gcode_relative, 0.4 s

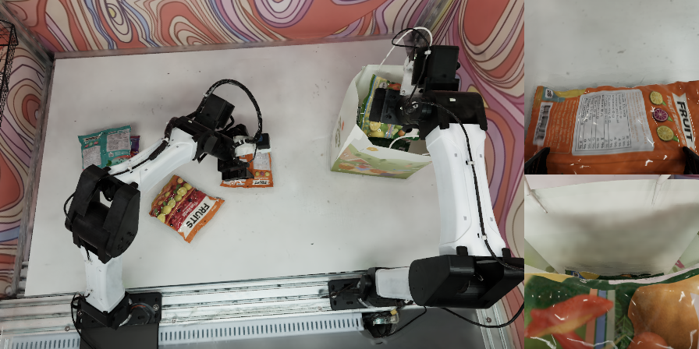R 377 -358 234, 48 -11 -87, -23 -97 0, 84. L 356 -28 43, -2 -57 -82, -100 3 0, 93. Camera 31 -43 890, 31 -2 -95, -7 -100 0

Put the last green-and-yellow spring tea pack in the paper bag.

T1 G91 G1 X-0.8 Y0.1 Z-2.7 A0.2 B0.3 C0.1 S94.0
T2 G91 G1 X0.3 Y6.7 Z26.8 A-0.1 B-0.4 C-0.1 S94.0
